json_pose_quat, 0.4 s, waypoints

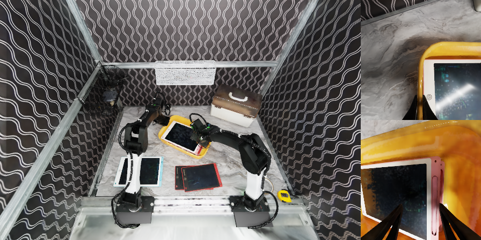R 370 -59 64, 40 7 -91, -46 -85 -26, 71. L 508 167 66, 25 -26 -93, -48 -87 11, 9. Camera -133 59 897, 63 0 -77, 0 -100 -1
{"right": {"position": [0.370, -0.059, 0.064], "rotation": [0.088, -0.942, 0.264, -0.187], "gripper": 0.071}, "left": {"position": [0.508, 0.167, 0.066], "rotation": [0.098, 0.954, -0.237, 0.158], "gripper": 0.009}}

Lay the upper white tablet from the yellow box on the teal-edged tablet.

{"right": {"position": [0.371, -0.048, 0.107], "rotation": [0.206, -0.903, 0.286, -0.246], "gripper": 0.070}, "left": {"position": [0.493, 0.149, 0.063], "rotation": [0.129, 0.955, -0.237, 0.125], "gripper": 0.000}}
